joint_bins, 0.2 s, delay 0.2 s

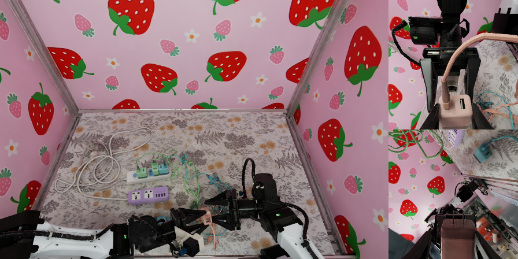R joints 16 44 23 -19 -68 93, 136 -106 185, 3 97 -23, -65 -16 -74, 55. L joints -80 76 27 41 -10 47, 105 -80 196, 36 -92 -14, -65 -14 -74, 39. Camera -126 -54 887, 65 0 -76, -1 -100 0

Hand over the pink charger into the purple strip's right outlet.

119 152 145 57 138 39 149 124 134 119 148 108 117 0
